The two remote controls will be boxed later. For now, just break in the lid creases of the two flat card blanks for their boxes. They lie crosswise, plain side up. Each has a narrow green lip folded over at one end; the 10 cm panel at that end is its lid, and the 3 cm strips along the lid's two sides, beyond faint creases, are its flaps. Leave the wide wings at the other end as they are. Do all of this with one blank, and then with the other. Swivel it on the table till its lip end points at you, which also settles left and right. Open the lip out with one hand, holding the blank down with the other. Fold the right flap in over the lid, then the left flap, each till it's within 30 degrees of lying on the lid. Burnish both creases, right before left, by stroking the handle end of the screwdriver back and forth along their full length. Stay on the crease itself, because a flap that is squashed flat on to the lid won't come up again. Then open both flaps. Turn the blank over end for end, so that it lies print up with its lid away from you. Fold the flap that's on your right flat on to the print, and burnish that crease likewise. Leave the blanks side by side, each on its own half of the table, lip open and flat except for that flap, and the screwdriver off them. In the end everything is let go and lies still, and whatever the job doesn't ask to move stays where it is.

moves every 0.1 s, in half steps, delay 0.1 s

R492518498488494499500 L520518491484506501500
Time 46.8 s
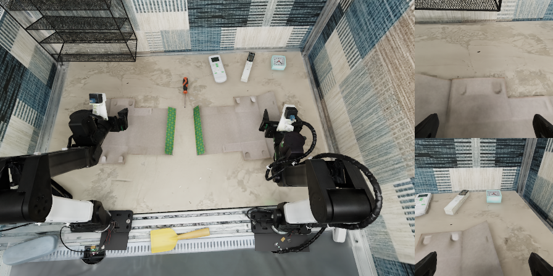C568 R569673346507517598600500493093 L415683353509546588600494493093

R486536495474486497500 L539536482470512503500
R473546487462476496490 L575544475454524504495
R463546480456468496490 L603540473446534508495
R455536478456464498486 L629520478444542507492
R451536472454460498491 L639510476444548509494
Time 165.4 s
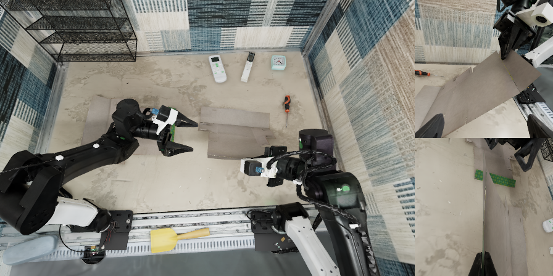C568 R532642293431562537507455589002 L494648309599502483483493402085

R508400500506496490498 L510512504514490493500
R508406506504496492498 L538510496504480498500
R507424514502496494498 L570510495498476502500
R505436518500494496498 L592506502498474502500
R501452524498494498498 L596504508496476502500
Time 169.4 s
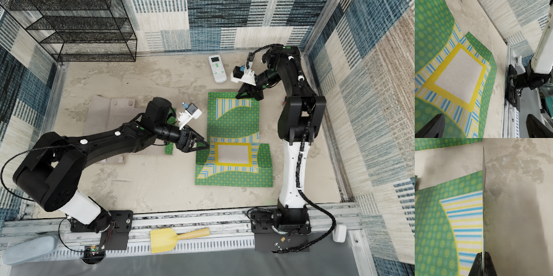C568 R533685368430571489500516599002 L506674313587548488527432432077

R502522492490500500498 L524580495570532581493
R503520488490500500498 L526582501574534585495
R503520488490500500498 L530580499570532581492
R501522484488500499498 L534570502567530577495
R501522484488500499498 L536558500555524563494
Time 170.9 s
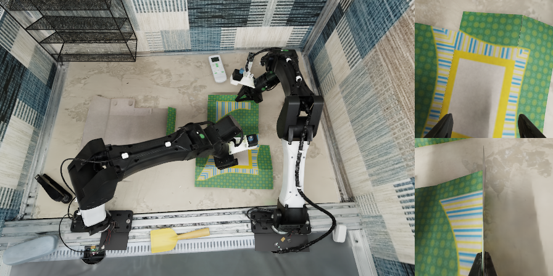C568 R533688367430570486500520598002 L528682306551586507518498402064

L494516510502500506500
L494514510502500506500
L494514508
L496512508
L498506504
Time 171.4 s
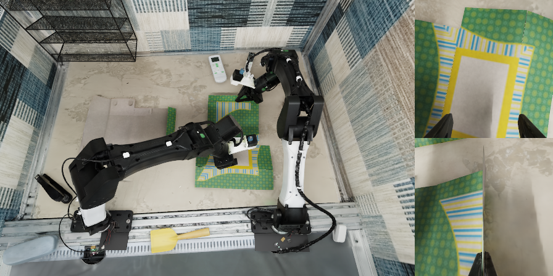C568 R533689367430570486500520598002 L527684307548587508517499402064

hold
R500496502
hold
R500496502
R500496502
R500496502
R498496506 L504522502500498498500
R496496508504500496498 L508546506502498496500
R487498513506500490514 L506564504
R481504519511500484512 L500578500
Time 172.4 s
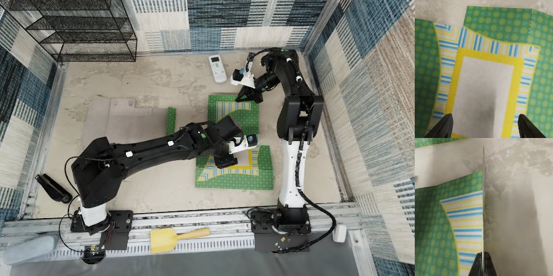C568 R533688367430570486500520598004 L528688308549587509518500402064

R491518530515502489532 L496566498500498500500
R498528538520502495522 L500548500
R502538536520502499532 L502534500
R504544534520502499521 L500532500500500498500
R499540524516500499511 L488548495496498504500
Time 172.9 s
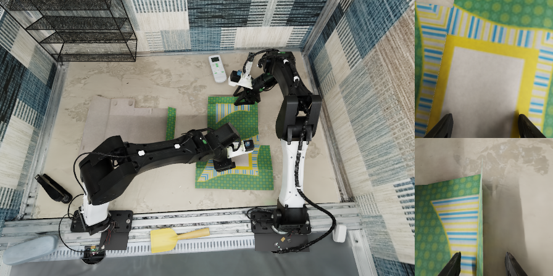C568 R532694370431572490500514599055 L528697308548587509518500402064

R497538518512500499500 L478562489494498510500
R497532512510500498500 L447582476487498523500
R498530510508500498500 L420600460482498537500
R498526504504500498500 L406612454478498545500
R500524498502500498500 L392622447476498551500
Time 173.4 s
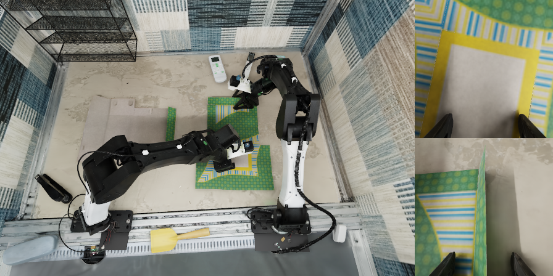C568 R532698370430571491500513599056 L528699308548587509518500402064

R506504508504502496500 L406610452478498543500
R507484522510502494500 L420596460480498537500
R506474542520500495500 L420596458480498537500
R505464560530500497500 L420598458480498539500
R503482562534500500500 L420598458480498539500
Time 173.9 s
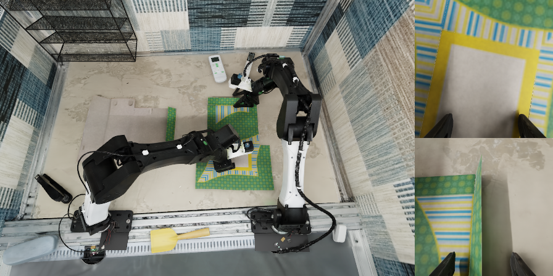C568 R532694374429570496500506600056 L528699308548587509518500402064

R503508556532500501500 L420598458480498539500
R504522548530500503500 L420598460480498537500
R502528542526500503500 L420598460480498537500
R499528532520500503500 L420598460480498539500
R495524524518500503500 L420598458480498539500
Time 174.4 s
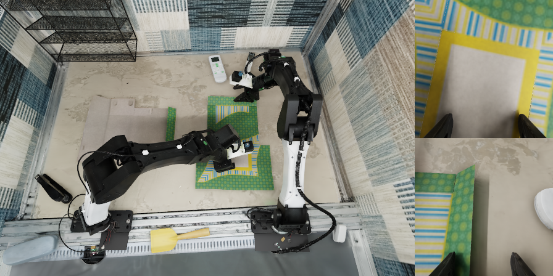C568 R533696379428570505500494600056 L528699308548587509518500402064

R491526514512500503500 L420598458480498537500
R492526508508500502500 L420598460480498537500
R496526502504500496500 L420598458480498539500
R496530496500498492500 L420598458480498537500
R496510498498498490500 L436582465485498529500
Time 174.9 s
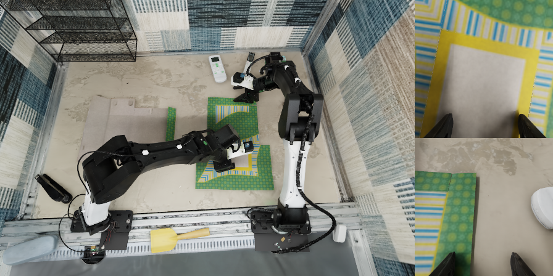C568 R533697380425565506502492600056 L528699308548587509517500402064

R496490500498498490500 L453564472487498521500
R496464506499502488500 L489512487496500504500
R495440512501504488500 L522458503503500484500
R501432514495522482500 L502450494498500496500
R505428512487540477500 L483444487496498506500
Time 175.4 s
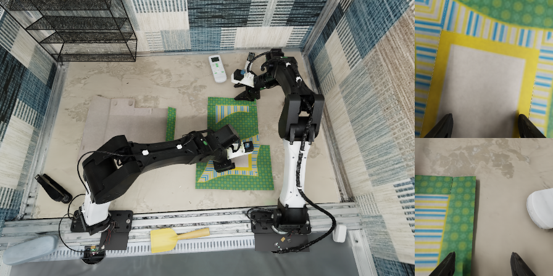C568 R534692380428569506506497600056 L528698308547588508517500401064

R524440505477568471500 L482424491492494504500
R536452502473588467500 L486410497492488498500
R547472486466596460500 L489430526478462493490
R551484478464600458500 L488458551466438494490
R552492466460598458500 L482480585454414492482
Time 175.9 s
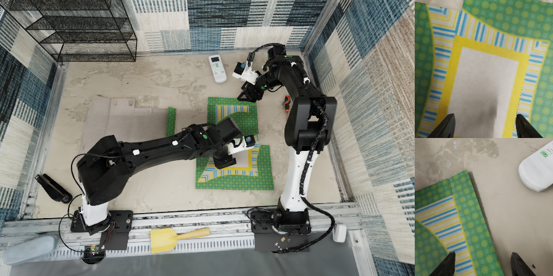C568 R540688371449585513551518584056 L526687314547588509534492406052

R552494456460598458500 L479500601446402494487
R552488454460596458500 L471522601442398495480
R552486448460596456500 L468530595440398499487
R548490452458594456500 L470524589440402499481
R546498452458592454500 L472518589442402497487
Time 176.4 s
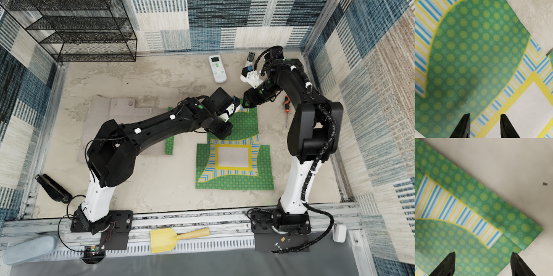C568 R547689360473596505588522543056 L522689336544589513577470444025

R541494470468584459500 L478512587450412496484
R534490492478576463500 L480512585456420494491
R528520507491556472500 L493520574468440493488
R523550513499538480500 L501528562478458491493
R516560509503518486500 L503538524486480495500
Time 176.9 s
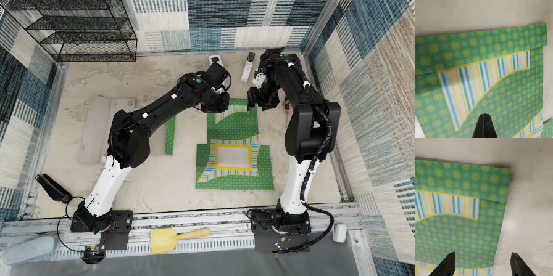C568 R552689355489599496599512502056 L521689359544588517590457490000

R510556508504506490500 L502540498492494498500
R505534516508500492500 L503524482494500500500
R505514520510500492500 L505508484
R505506522510500492500 L510490490
R505506520508500492500 L510488492
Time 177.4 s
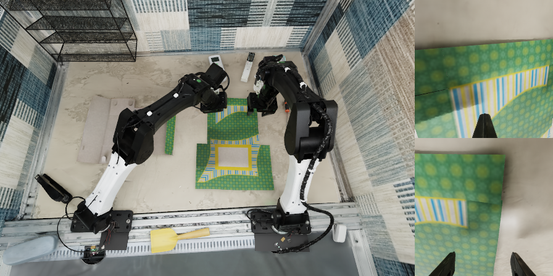C568 R553694353489599494599511499056 L519695359542589515591458494000

R505506520508500492500 L510488492
R505506520508500492500 L510488492
R505506520508500492500 L510488492
R505506520508500492500 L510488492
R505506518508500492500 L510488492
R503506514506500494500 L508488494
R500504508 L504490496
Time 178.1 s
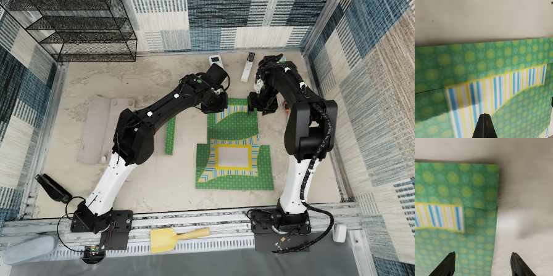C568 R554695355492600497600508500056 L521695358543589515590457494000

R498504502 L500492498
L498492500
L498488500
L500484502
R500502496 L500486502
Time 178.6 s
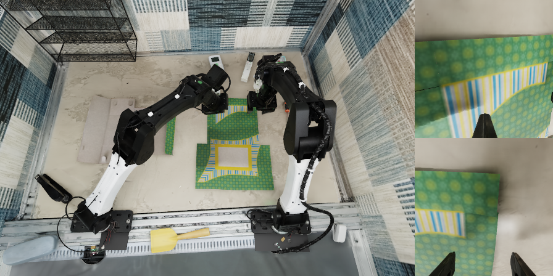C568 R553695356492600498600508500056 L521695358543589515590457494000

R500502496 L500490502
hold
hold
hold
hold
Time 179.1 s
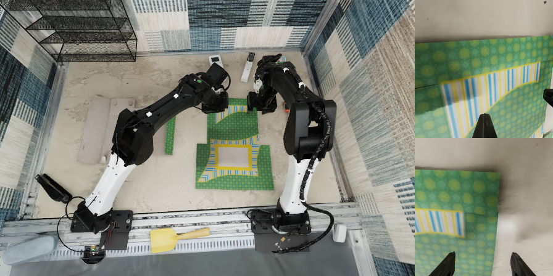C568 R553695356492600498600508500056 L521693358544588515590456494000

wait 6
R488500497504502502500 L510506492502504498500
R474502495510504504500 L521510483504506496500
R480516497510504504500 L513528485502504496500
R488516507512502505500 L506534492502502498500
R487510511512500509500 L496542498498500502500
R482516507508498510500 L492550498496500504500
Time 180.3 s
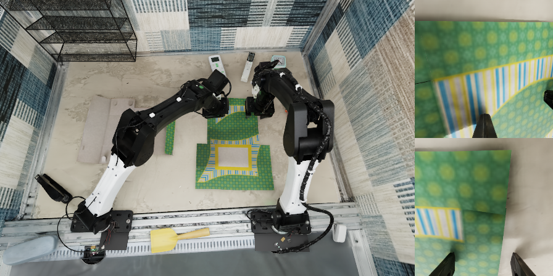C568 R552699353493600498600507499056 L522699355544589514590457493000

R470514505505498516500 L473574479487498515500
R458514502503496522500 L452602460479498527500
R444508505503496528500 L444614453475498531500
R430504509504494534500 L438626449470498535500
R425498511504492534500 L446610456475498531500
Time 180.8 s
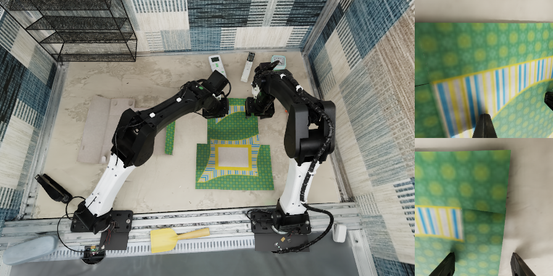C568 R551699353492600499600508499056 L522699355544589514590456493000

R421494512504492534500 L454596462479498527500
R433494513505494528500 L454596462479498525500
R449496512503496522500 L454596464479498525500
R458494510501496520500 L452596462477498527500
R460492510501496520500 L452598460477498527500
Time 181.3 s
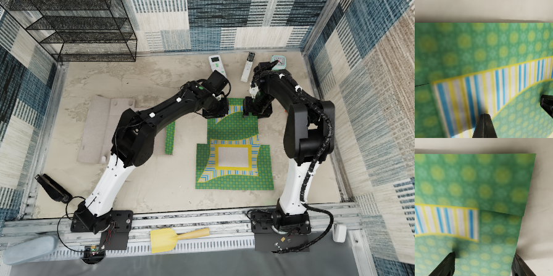C568 R549699353488599500599512499056 L522699355544589514590456493000

R462486504499496520500 L454598460477498527500
R462482500497496520500 L454596462479498527500
R462474498495498520500 L454596462479498527500
R462466498493498520500 L454596462479498527500
R470460503495498518500 L456594464479498525500
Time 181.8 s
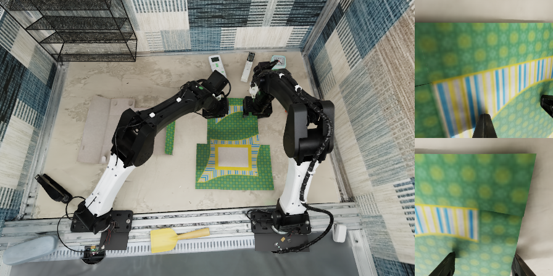C568 R549698353488599498599512499056 L522699355544589514590456493000

R478456507499500514500 L454594464479498525500
R502466508500500502500 L456594464479498525500
R525474513502502490500 L456594462479498525500
R542490512505502480500 L456594462479498525500
R556506509505502474500 L456594462479498525500
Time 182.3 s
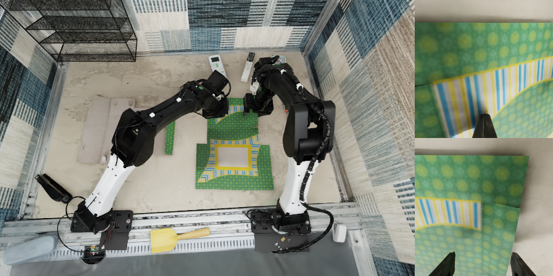C568 R550695354490599497600510499056 L522699355544589514590457493000

R534518510507502486500 L456594462479498525500
R511526513508502500500 L456594462479498525500
R491524514509500514500 L456594464479498525500
R479522513509500522500 L456594464479498525500
R472512507505500528500 L456594462479500525500
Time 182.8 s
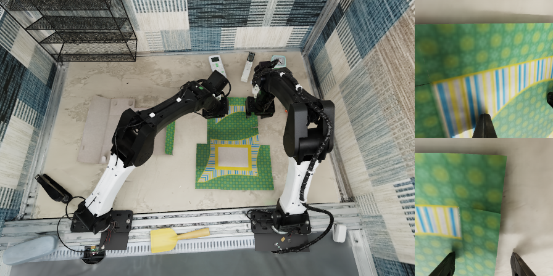C568 R552699353494600497600506498056 L522699355544589514590457493000

R464506502503500532500 L456594462479500525500
R446498506502496534500 L456594462479498525500
R430490509504492534500 L456594462479498525500
R432486507503490530500 L456594462479498525500
R436482503501490530500 L456594462479498525500
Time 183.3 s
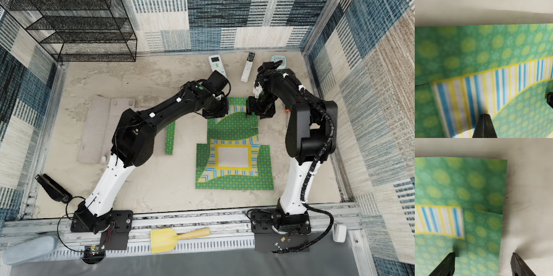C568 R550699353484599498599516497056 L522699355544589514590457493000

R456476502499494526500 L456594462479498525500
R472468505497498526500 L456594462479500525500
R466460506498498534500 L456594462479500525500
R464456508498498536500 L456594462479498525500
R465458510500498538500 L458594462479498525500
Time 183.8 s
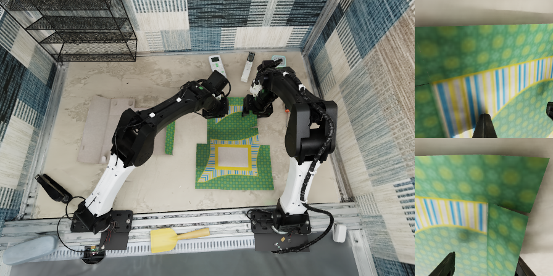C568 R547696353475597496597524496056 L522699355544589514590457493000

R467458515502500538500 L456594462479498525500
R471470511502498536490 L456594462479498525500
R476482507502498534490 L456594464479498525500
R475486511508496538484 L456594462479500525500
R471488517514496543490 L456594462479500525500
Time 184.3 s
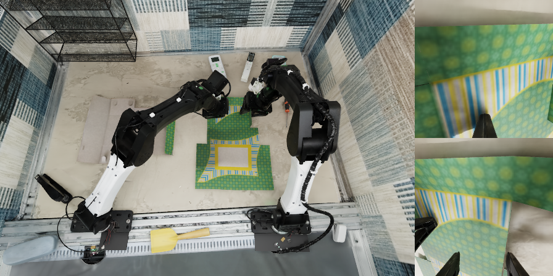C568 R542693353460591496591540495042 L522699355544589514590457493000

R477496521518496543486 L456594462479498525500
R483498525520498539492 L458594462479498525500
R487504527523498533493 L467576471483500519500
R489510526523498527500 L479556481489500514500
R487514513519496521500 L506496504502500498500
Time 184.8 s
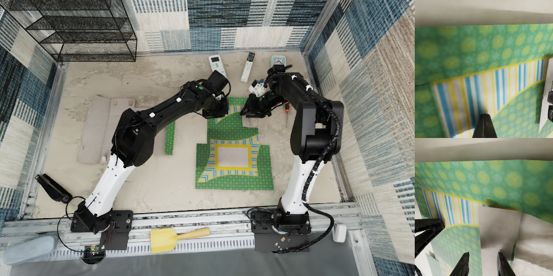C568 R541697354443582501582557496026 L522699355544589514590457493000

R486518505513496515500 L531438525515502481500
R488516505512494507500 L513434515513500487500
R488514505508492502500 L500428506510500490500
R488502505508492500500 L504408500515504487500
R488492505508492500500 L514392501521508485500
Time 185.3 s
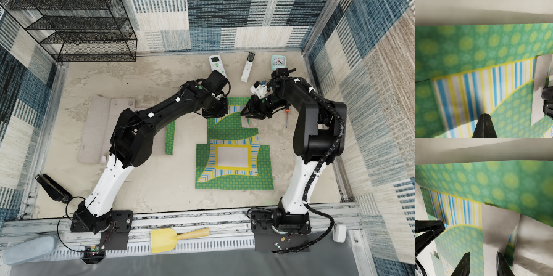C568 R541696354440580503580560496026 L521696354545588515589456492000

R496470504506494498500 L524408495531526487514
R502448502504496496500 L529428489539542490507
R525424523523502485500 L530456453550566498514
R546400548543506474500 L533468423558586505507
R593386576578520457506 L532466401562598507520
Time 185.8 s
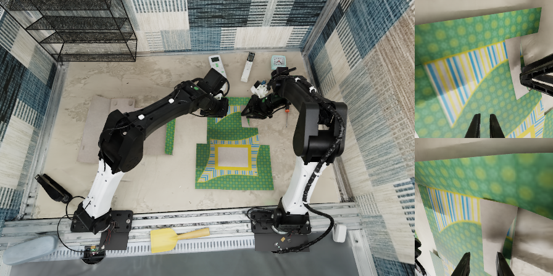C568 R543693354445583505583555497026 L521690346547587515584460465016

R632386596605532445506 L537456398566604507514
R653402579607538441507 L535454399564602505520
R657410573605540441500 L531460399562600505513
R643408562599536442506 L528466403558594505520
R634400556597534444500 L528470403556590503513
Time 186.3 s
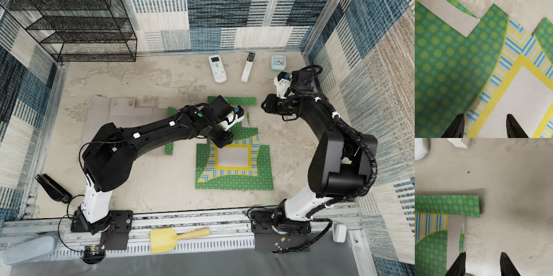C568 R566684357479583552597525499036 L524690320547588509547484413048

R622396556594528448505 L532490421544572500514
R614394553590526452500 L531508435534556498508
R594432550574520461500 L523520469520530495505
R578466548562516467500 L512526493510510494500
R550502546543510478500 L515504513506502490500
